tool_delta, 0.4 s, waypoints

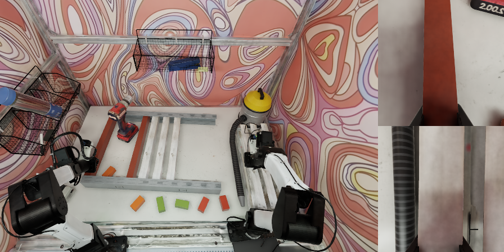R 307 786 428, 3 92 39, 100 -3 -2, 34. L -463 827 448, 3 74 67, 100 0 -5, 30. Camera 872, 1 77 63, 100 -1 0

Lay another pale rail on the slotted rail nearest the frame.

R513502497500505500466 L484503507499494497470
